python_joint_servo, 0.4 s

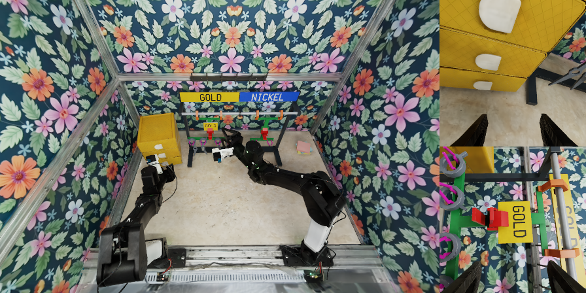R joints 38 105 67 42 1 -89, 445 39 281, 80 60 6, -4 -4 100, 71. L joints 7 70 25 20 10 -17, 365 321 136, 91 -6 -42, 9 -94 33, 54. Camera -117 68 886, 63 -1 -77, -1 -100 0
right.servo_j([0.667, 1.835, 1.168, 0.739, 0.016, -1.560])
right.gripper.move(0.071)
left.servo_j([0.116, 1.222, 0.442, 0.354, 0.172, -0.303])
left.gripper.move(0.054)

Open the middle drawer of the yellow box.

right.gripper.move(0.072)
left.servo_j([0.066, 1.388, 0.439, 0.556, -0.049, -0.156])
left.gripper.move(0.055)
